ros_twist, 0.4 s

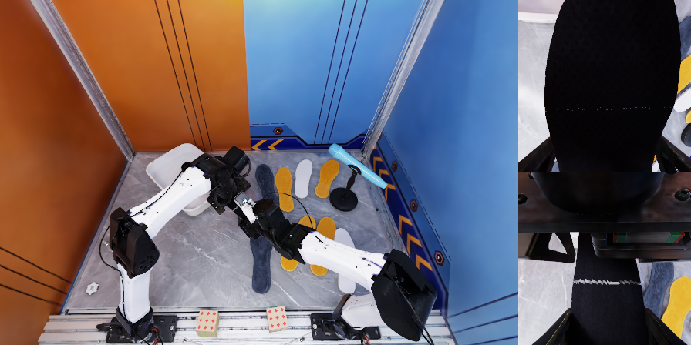R 300 -16 180, 71 49 -50, 66 -71 24, 63. L 356 38 178, 29 -8 -95, 64 -73 26, 90. Camera -129 -56 878, 65 0 -76, -1 -100 -1

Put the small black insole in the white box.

right_twist: {linear: {x: 0.000, y: 0.000, z: 0.000}, angular: {x: 0.00, y: 0.00, z: 0.00}}
right_gripper: {position: 0.047}
left_twist: {linear: {x: 0.000, y: 0.000, z: 0.000}, angular: {x: -0.01, y: 0.00, z: 0.00}}
left_gripper: {position: 0.052}
